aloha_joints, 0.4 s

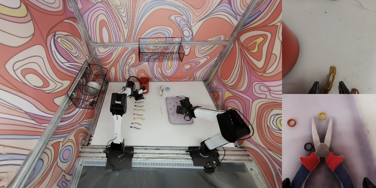R joints 21 89 40 -11 20 29, 332 -235 30, 55 -15 -82, -24 -97 2, 91. L joints -7 131 96 -32 39 55, 492 133 33, 22 -67 -71, -95 -33 1, 27. Camera -154 115 880, 63 3 -78, 0 -100 -4
[-0.124, 2.290, 1.677, -0.555, 0.687, 0.968, 0.29, 0.375, 1.556, 0.696, -0.201, 0.347, 0.510, 0.99]

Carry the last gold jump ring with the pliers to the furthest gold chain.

[-0.124, 2.290, 1.677, -0.556, 0.687, 0.968, 0.29, 0.384, 1.585, 0.671, -0.134, 0.348, 0.510, 1.00]
